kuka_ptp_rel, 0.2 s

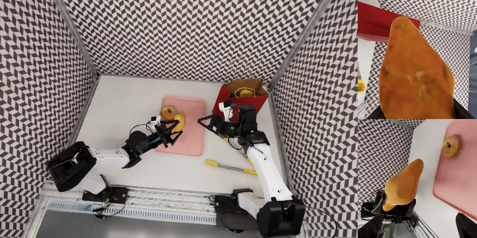R joints 9 65 53 -28 -52 35, 277 -127 257, 35 85 -41, 19 -49 -85, 93. L joints -47 84 25 65 11 -103, 262 -13 240, 54 -83 11, 12 21 97, 65. Camera -130 -41 975, 51 3 -86, 8 -100 1

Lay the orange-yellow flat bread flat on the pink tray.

R: PTP_REL {A1 2.07, A2 2.96, A3 -1.09, A4 6.85, A5 -2.47, A6 8.71}
R: GRIP(93.4)
L: PTP_REL {A1 0.05, A2 -0.16, A3 0.11, A4 -0.36, A5 0.08, A6 0.15}
L: GRIP(30.2)
